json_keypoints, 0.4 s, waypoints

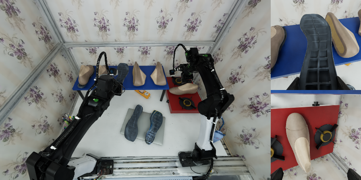R 484 -314 247, 42 -8 -90, 90 -8 43, 94. L 387 154 309, 87 -23 -43, -25 -97 0, 54. Camera -74 83 789, 64 -6 -76, -8 -100 1
{"right": {"points": [433.8, -304.2, 355.7, 433.0, -309.8, 223.1, 535.5, -318.5, 271.6]}, "left": {"points": [282.3, 181.3, 360.4, 377.8, 118.1, 309.1, 396.6, 189.3, 309.2]}}

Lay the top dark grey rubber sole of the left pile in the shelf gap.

{"right": {"points": [455.0, -340.0, 300.5, 432.6, -364.0, 171.7, 541.9, -370.0, 204.5]}, "left": {"points": [286.5, 182.2, 355.6, 391.9, 147.3, 307.2, 397.5, 179.1, 307.3]}}
